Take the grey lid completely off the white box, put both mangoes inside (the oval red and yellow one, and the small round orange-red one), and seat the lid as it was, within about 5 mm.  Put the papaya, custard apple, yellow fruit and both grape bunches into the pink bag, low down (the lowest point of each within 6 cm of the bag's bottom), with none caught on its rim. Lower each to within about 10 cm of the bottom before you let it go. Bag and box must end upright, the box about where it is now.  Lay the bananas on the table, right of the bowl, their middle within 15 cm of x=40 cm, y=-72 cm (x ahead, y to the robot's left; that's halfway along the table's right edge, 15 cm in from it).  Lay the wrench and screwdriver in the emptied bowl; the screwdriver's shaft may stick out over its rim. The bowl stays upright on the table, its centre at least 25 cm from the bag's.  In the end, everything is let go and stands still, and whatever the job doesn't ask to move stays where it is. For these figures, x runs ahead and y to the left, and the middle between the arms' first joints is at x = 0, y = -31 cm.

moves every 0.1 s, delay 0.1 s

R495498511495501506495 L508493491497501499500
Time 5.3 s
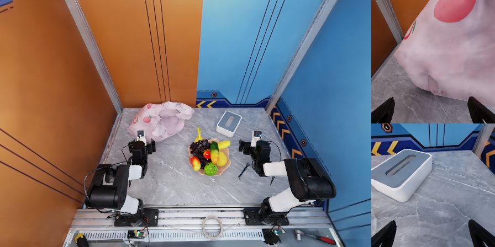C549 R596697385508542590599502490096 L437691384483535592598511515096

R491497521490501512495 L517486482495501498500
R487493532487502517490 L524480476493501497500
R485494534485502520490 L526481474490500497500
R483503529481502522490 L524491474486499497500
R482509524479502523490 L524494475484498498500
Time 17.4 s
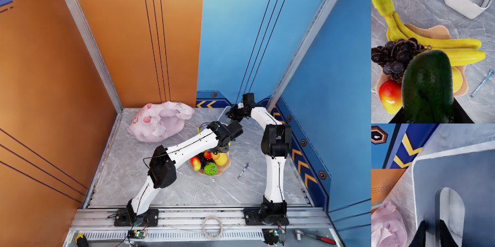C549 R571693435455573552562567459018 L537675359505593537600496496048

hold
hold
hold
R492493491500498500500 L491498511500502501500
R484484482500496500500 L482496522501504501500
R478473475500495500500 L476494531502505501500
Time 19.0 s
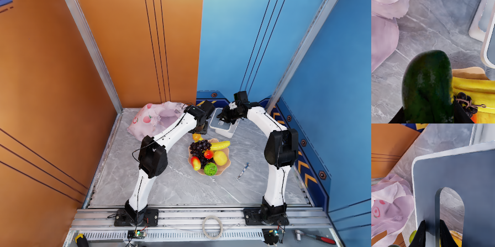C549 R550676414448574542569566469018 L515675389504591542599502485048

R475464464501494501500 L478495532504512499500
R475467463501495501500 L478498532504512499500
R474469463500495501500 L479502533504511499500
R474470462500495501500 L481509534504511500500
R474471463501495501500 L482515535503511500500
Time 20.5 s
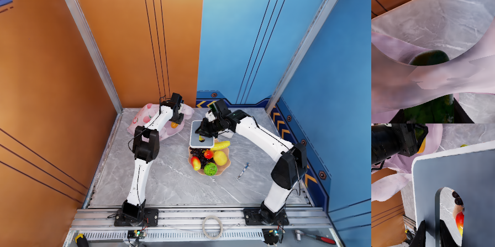C549 R516664376440576525576564488018 L486693424509589545593509463048

R475497472504496504500 L498525519502506498500
R475498473504496504500 L498526518502505498500
R476502475504496504500 L498526516501504498500
R476503477504497505500 L498527515501503498500
R477505479505497505500 L499517512502503497500
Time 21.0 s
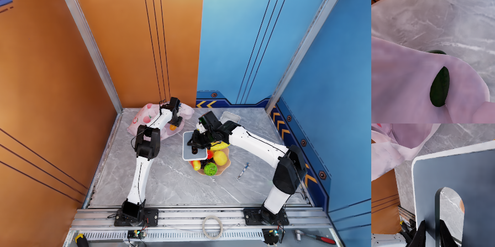C549 R505671362438577517577563495018 L483706428509590543591510460048

R477505479505497506500 L501506510502503497500
R476504480505497506500 L502497508503503496516
R474505481505497506500 L503496507503503497516
R474506481505497506500 L502497506502503497511
R473510481504497506500 L502498505502502497500
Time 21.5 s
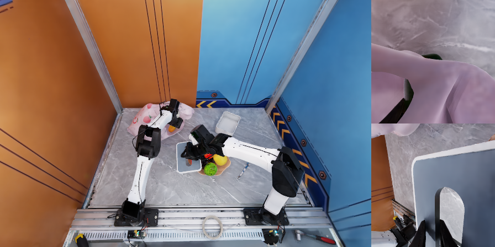C549 R496682350437576513577564502018 L482710430509590542591510459063

R474515481503497505500 L501498504501502497500
R473519482502497504500 L501499503
R474522482502497503500
R474522481501497503500
R476524483501497503500 L503486499502500500500
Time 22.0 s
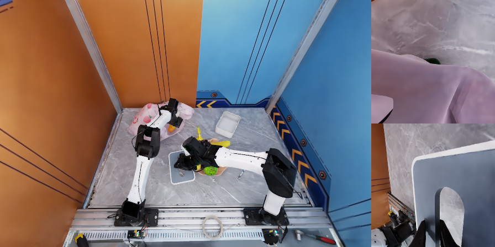C549 R488690341435575510576565508018 L482710431512589543590508458063

R478526486502498504500 L504473497503500499500
R484531492502500504500 L505460495504500499500
R488534497502501503500 L506447493506500499500
R491531502502501504500 L510435488507500498500
R491526504502501504500 L512427484507501498500
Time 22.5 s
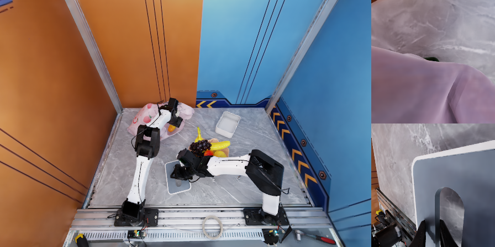C549 R482705334435576506576564511018 L482709431512589543590508458063

R492519504502501505500 L517433476505502499500
R492514504502501505500 L519446468502502500500
R493506503502501504500 L520462461498502500507
R494500503502501504500 L519473455495502501507
R496499501501501500524 L518479453494502502507
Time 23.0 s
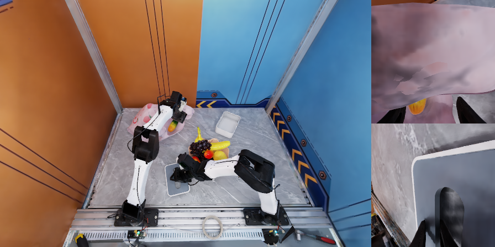C549 R481715335433574507574566512018 L491688424517586548588508453068

R496498499501501497524 L517480453494502502500
R499501499500502495515 L517479453494502502505
R504506499499502494500 L517477453495502502500
R505506499499502495500 L516477453495502502505
R504506499499501495500 L516478452495502502500
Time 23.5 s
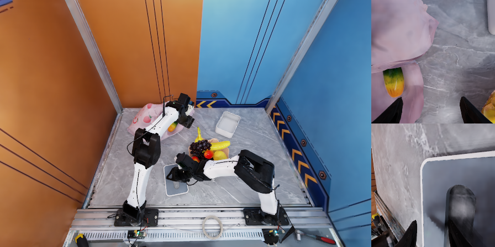C549 R478713335432573509573567514041 L500685412519589541585506447075

R510500498499501494500 L515479452494501502505
R516494497499501493500 L514480452494501503500
R521488497499501493500 L513481452494501503505
R525482496500501493500 L512481452494501503500
R519482497501500496500 L511480452494501503505
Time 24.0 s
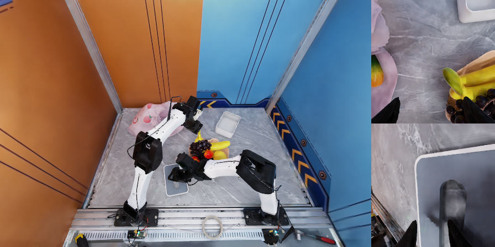C549 R481713334435576508576564512041 L510681397521592534580503441082

R512484499 L511479452495501503500
R506489501 L504481464496500502500
R505492501 L503480468497500502500
R504491502 L502480470498499502500
R502491502 L503478471498499501500
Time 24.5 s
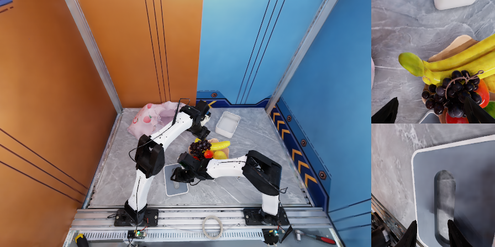C549 R485711333439579508579560512041 L518679383520595526577501436086

R501492503 L501478476
R500495503 L501476478500499500506
L499477480500499500506
L498477482
L498478482
